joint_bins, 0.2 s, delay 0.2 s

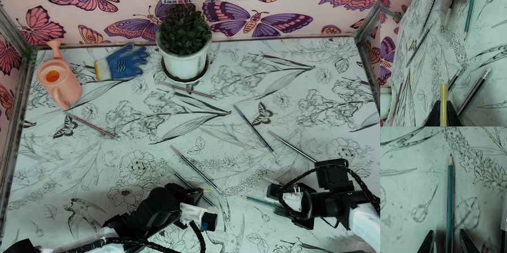R joints 5 68 22 -31 -32 -62, 175 -198 21, 15 54 -83, 95 -31 -3, 31. L joints -52 80 20 28 2 58, 212 17 70, 49 -70 -53, -71 3 -70, 8. Camera 21 38 893, 42 -1 -91, -5 -100 -1

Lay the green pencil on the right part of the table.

127 129 127 130 128 127 85 128 128 128 128 128 128 0
